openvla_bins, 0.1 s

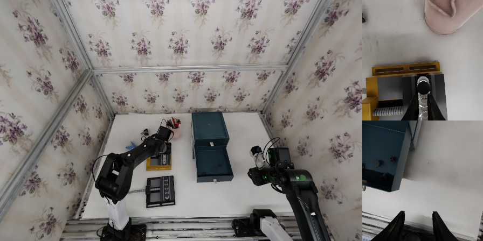R 326 236 727, -10 24 97, 97 -20 15, 39. L -103 172 969, 4 24 97, 100 2 -4, 10. Camera 904, -2 -66 -75

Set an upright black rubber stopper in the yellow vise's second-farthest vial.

128 128 128 128 128 128 117 132 125 118 127 131 132 43
